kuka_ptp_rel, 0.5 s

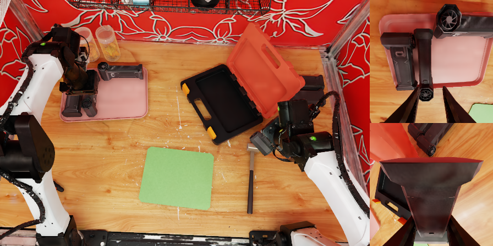R joints 10 71 50 -40 9 54, 300 -281 121, 49 -7 -87, -65 -69 -32, 50. L joints 0 121 107 -67 2 -2, 449 297 98, 17 -4 -99, 3 -100 5, 46. Camera -2 -4 852, 41 -1 -91, 0 -100 2

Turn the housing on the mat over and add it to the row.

R: PTP_REL {A1 -21.97, A2 17.37, A3 13.73, A4 -15.82, A5 -8.96, A6 7.38}
R: GRIP(7.5)
L: PTP_REL {A1 0.01, A2 -0.02, A3 -0.13, A4 0.17, A5 0.03, A6 -0.17}
L: GRIP(45.5)
